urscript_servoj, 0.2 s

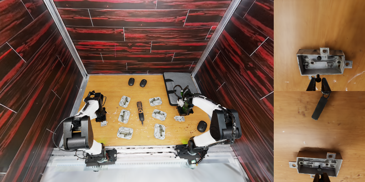R joints 0 87 53 -55 1 -1, 239 -300 51, -2 -1 -100, 3 -100 0, 7. L joints 1 88 54 -57 0 -97, 241 311 52, -4 2 -100, 99 12 -4, 6. Camera -109 90 862, 60 -5 -80, -7 -100 1
servoj([0.0055, 1.5186, 0.9196, -0.9647, 0.0174, -0.0133]) # right
rq_move(236) # right
servoj([0.0099, 1.5397, 0.9433, -0.9942, -0.0065, -1.6871]) # left
rq_move(237) # left

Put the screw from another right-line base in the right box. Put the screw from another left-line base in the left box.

servoj([0.0081, 1.4973, 0.8953, -0.9426, 0.0104, -0.0277]) # right
rq_move(244) # right
servoj([0.0133, 1.5195, 0.9202, -0.9606, 0.0102, -1.6926]) # left
rq_move(246) # left
